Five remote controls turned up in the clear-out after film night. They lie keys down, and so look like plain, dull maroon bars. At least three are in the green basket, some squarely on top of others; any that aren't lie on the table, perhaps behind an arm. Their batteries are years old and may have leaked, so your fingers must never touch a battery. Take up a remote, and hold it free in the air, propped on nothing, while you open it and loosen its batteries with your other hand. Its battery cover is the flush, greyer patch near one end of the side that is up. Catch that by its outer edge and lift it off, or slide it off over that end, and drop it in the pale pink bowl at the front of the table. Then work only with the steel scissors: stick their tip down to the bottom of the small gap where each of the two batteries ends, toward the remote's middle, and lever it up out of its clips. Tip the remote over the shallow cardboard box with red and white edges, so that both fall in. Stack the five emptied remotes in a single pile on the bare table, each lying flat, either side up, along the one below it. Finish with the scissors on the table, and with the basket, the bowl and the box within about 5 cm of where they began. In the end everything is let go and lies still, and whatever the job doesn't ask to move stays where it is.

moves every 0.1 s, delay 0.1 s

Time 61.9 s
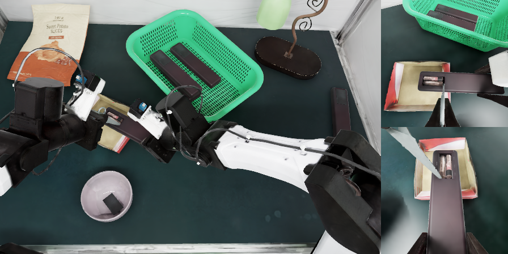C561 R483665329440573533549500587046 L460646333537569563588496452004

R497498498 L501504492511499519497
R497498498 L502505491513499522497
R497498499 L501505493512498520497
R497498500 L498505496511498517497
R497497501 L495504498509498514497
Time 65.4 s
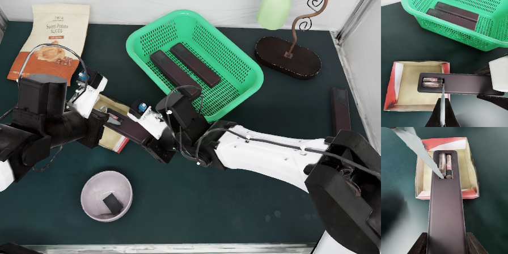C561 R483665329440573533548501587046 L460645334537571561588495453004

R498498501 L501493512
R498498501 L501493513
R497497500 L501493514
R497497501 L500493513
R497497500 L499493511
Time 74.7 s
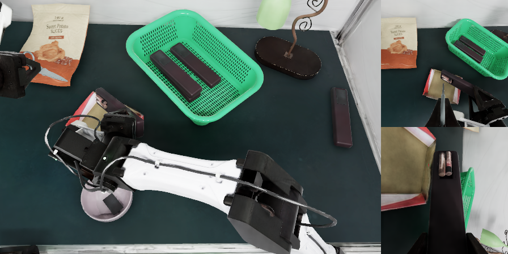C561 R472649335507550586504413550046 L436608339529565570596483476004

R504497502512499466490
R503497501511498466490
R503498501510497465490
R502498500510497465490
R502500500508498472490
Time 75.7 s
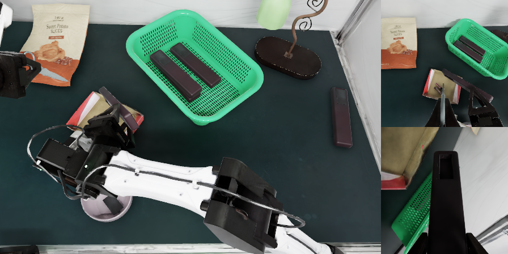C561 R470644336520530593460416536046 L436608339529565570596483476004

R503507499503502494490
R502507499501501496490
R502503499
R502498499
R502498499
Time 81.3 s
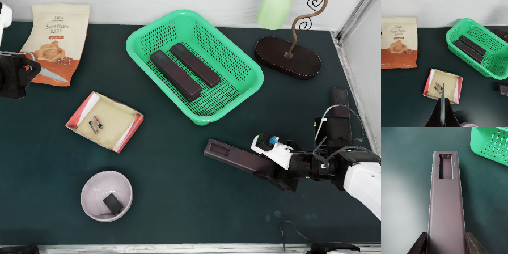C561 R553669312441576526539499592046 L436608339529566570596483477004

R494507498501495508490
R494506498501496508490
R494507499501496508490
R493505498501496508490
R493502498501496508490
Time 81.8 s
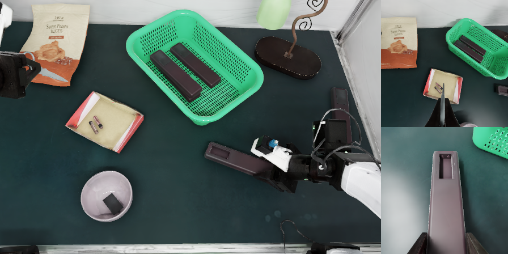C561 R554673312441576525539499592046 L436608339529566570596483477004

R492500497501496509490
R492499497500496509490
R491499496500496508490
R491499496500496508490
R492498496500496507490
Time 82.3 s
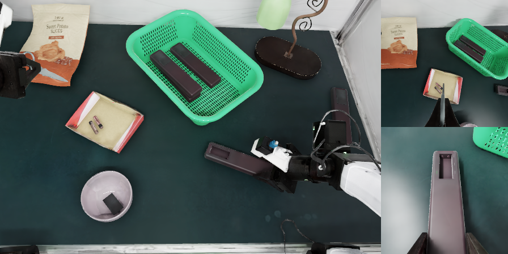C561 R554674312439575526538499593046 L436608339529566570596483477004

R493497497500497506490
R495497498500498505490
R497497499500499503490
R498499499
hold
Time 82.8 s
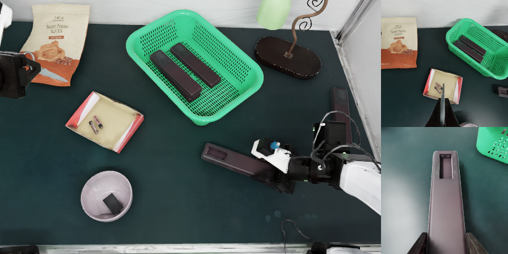C561 R552673312434571524535501594046 L436608339529566570596483477004

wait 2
R500504499
R500507499499500501490
R500509499
R500506500
R501504502
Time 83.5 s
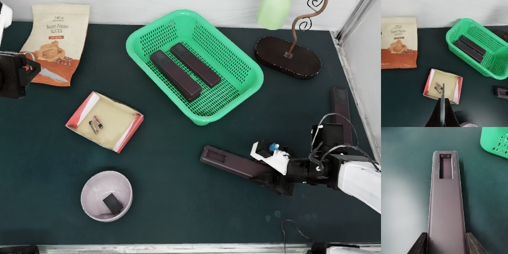C561 R552676311433571522535503594046 L436608339529566570596483477004

R501503504
R501505503
R501506502
R501506502
R501506503
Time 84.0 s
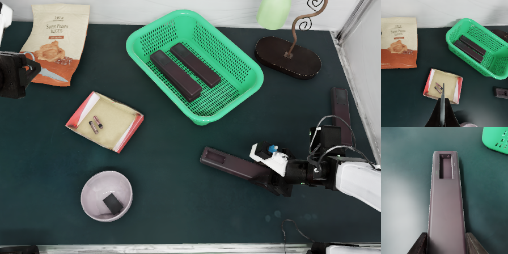C561 R552678311433571522535503594046 L436608339529566570596483477004

R501506503
R501506503
R502508502
R503509501
R500500500500500500490
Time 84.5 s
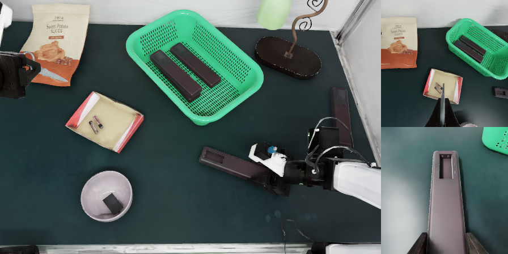C561 R551679312432569523534502594046 L436608339529566570596483477004

R500500500
hold
hold
R501500500500500500518
R501500500500500500518
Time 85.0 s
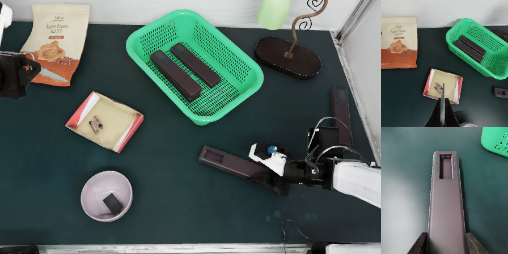C561 R551679312431568524534501594047 L436608339529566570596483477004

R501500500500500500516
hold
hold
hold
hold
hold
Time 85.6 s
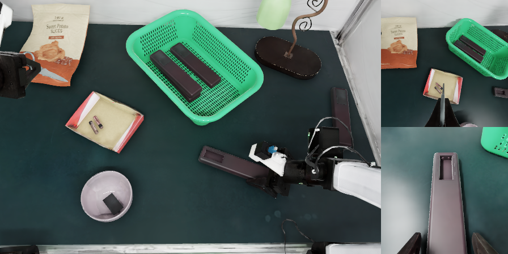C561 R551679312431568524534501594063 L436608339529566570596483477004

R500484500
R500467500
R495447509
R490435517
R481442525497506499500
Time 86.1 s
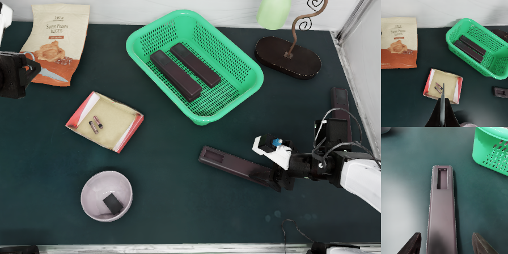C561 R551668316431567527533497594063 L436608339529566570596483477004

R474452529493513499500
R471461537491518498500
R473462547493521497500
R477470551495521497500
R480479548496520498500
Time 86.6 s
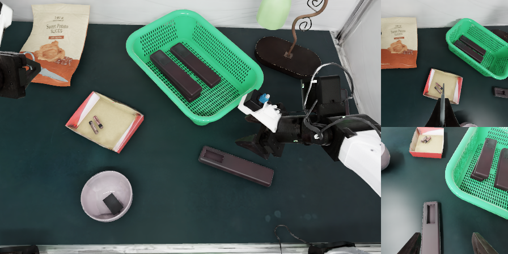C561 R539648329433568530541500591063 L436608339529566570596483477004

R482485544497519498500
R488487536499515498500
R486487539501514499500
R483489542502514499500
R477490547503514499500
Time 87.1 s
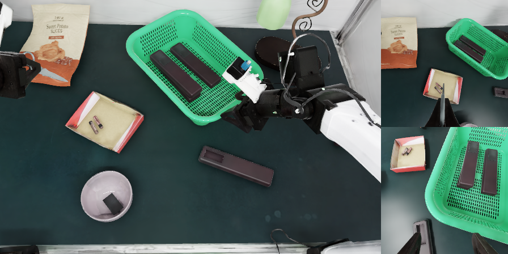C561 R532644341440572535554504584063 L436608339529566570596483477004

R481491539504512499500
R483493540505512499500
R482496542505513499500
R477499548505514499500
R481499540505512500500
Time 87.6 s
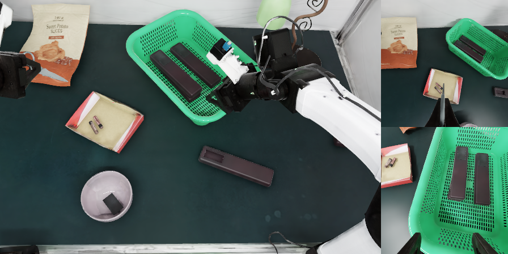C561 R524646354446574540563504578063 L436608339529566570596483477004

R482500540505512500500
R483499540505512501500
R480498542506511501500
R481500537506510501500
R487497528506509500500
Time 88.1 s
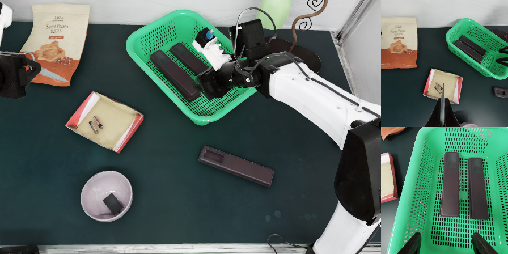C561 R518651365451575544570504571063 L436608339529566570596483477004

R489494525506508501500
R489492524506507501500
R488492524506507501500
R489494521506506501500
R490495518505506501500
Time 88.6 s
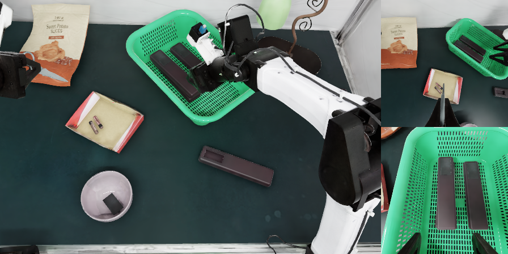C561 R515653371454576547574503568063 L436608339529566570596483477004

R491494518505506501500
R490493520506505501500
R490494519506505501500
R492494516505505501500
R493493513505504501500
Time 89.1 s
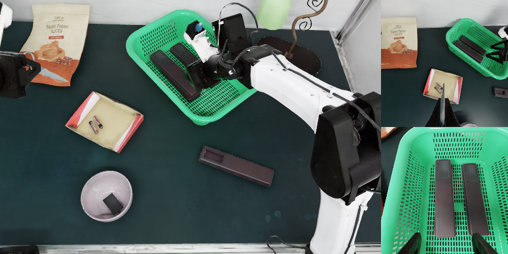C561 R513654374455576548575503566063 L436608339529566570596483477004

R494491512505504501500
R494490511505503501500
R494490511505503501500
R494492510505503501500
R495494508504503501500
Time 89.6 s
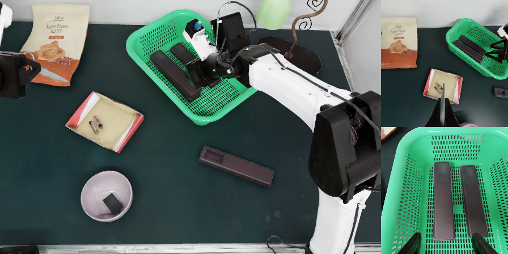C561 R512653375456575549576502565063 L436608339529566570596483477004

R497496506503502501500
R499496505
R500497503
R500498502
hold
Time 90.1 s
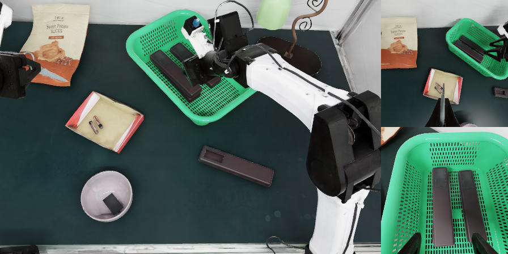C561 R511652377457573552577501563063 L436608339529566570596483477004

hold
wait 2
R496510502500498500500
R492520505500497500500
R488533507500495500500
R486537506500494500500
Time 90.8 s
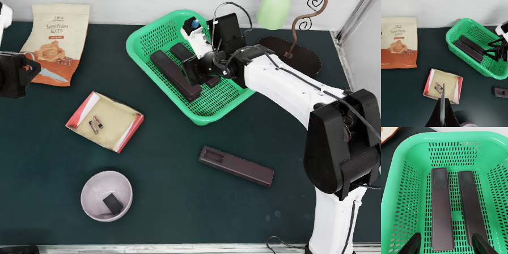C561 R510656379456573552577501563063 L436608339529566570596483477004

R486532505501493500500
R488517502502494501500
R491512500502495501500
R493510499503496501500
R494514498502496501500
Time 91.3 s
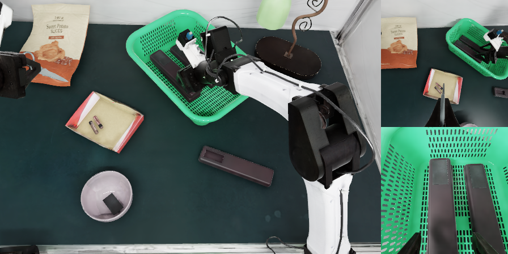C561 R508666381455573551576501565063 L436608339529566570596483477004

R496520495500497500500
R497523492498497499500
R498522491498497499500
R498520491498497499500
R498519492498497499500
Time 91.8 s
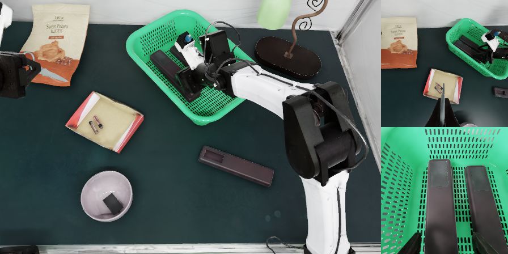C561 R507669383454572552575500566063 L436608339529566570596483477004

R498520492498497499500
R499518491498497499500
R499515490498497499500
R499512490498497499500
R499510491498497499500
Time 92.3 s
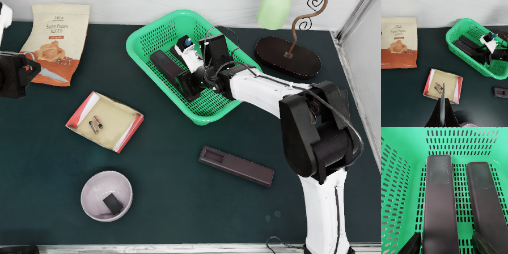C561 R507672383454571553575500566063 L436608339529566570596483477004

R499510491498497499500
R499509492498497499500
R499506495
R499503497
hold
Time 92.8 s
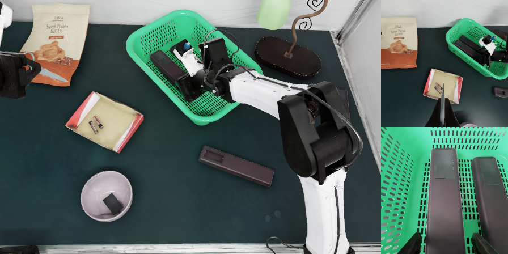C561 R506674381453572550574501568063 L436608339529566570596483477004

hold
hold
hold
hold
R500501500500500500460
R501501500500500500460
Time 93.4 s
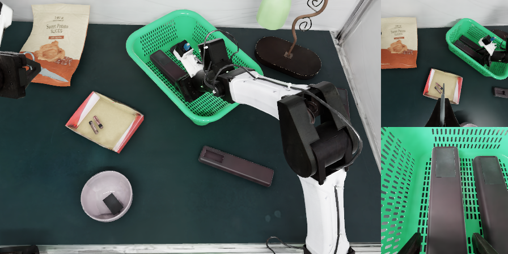C561 R506675380453573550573501568055 L436608339529566570596483477004

R501501500500500499460
R501501500500500499460
R501501500500500499460
hold
R501486500501500501490
R500471501503501502490
R500468500503501503490
R500454500504500504490
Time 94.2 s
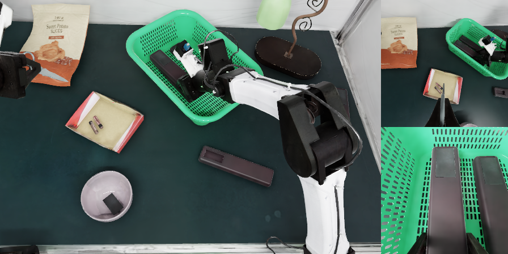C561 R506675380453573550573501568046 L436608339529566570596483477004

R500439501506500505490
R500426502508500507490
R498430505509500508490
R500427503510501508490
R503427499510501509490
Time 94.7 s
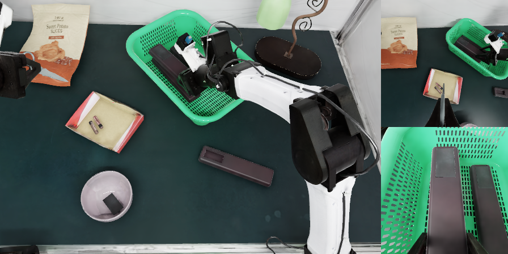C561 R507665379452571550573501568046 L436608339529566570596483477004

R506423496510501509490
R505433497509500508490
R511438491506497505490
R518446484503493501490
R520451481502493499490
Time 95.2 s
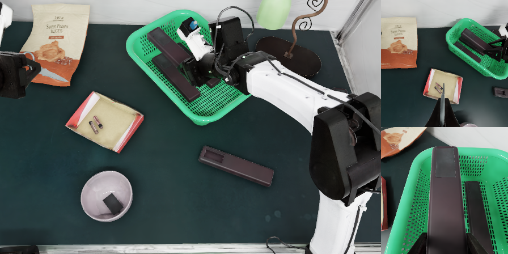C561 R508650376448567553571500570046 L436608339529566570596483477004

R523451475502491497490 L509502494497499498497
R523452469502489496490 L518504488494497497497
R525454463501487495490 L525506483491495496497
R519462472501490497490 L515505485492494496497
R517467467500490497490 L513505483492491497497
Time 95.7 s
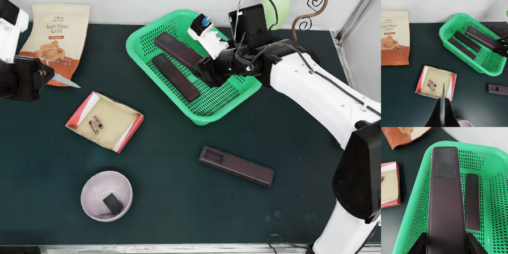C561 R516640367447572545563497578046 L443610336532568566595480475004

R514472462499489496490 L516505481492490497497
R516471454499488495490 L524506477491490497497
R513470464501490497490 L515505482493490497497
R510472462501490497490 L509507482494488497497
R508476458500490496490 L509508481494487498497
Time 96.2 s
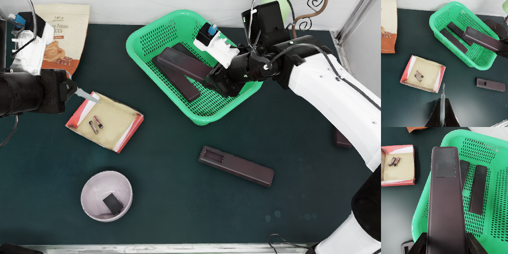C561 R521636355448578536553495585046 L453611329532573561595475481004

R507478450498489495490 L515509477494488498497
R506478459499491497490 L509506483496490498497
R502479458499491497490 L504507483497488498497
R501483456499490496490 L503507480498487498497
R500485448498489494490 L509507475498488498497
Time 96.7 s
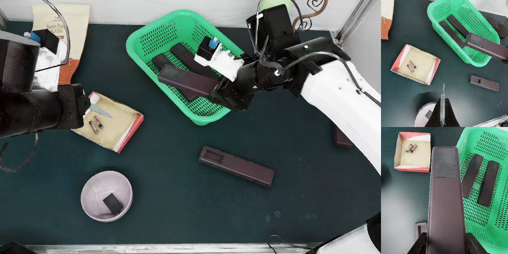C561 R523632342450582528542495590046 L461614322529575559595471489004

R501484459499492496490 L503505482499489498497
R501485460499492496490 L498505483500488498497
R500487459499492495490 L497507481501487498497
R498490452498491493490 L500507475502488497497
R499489460499493495490 L497504483502490497497
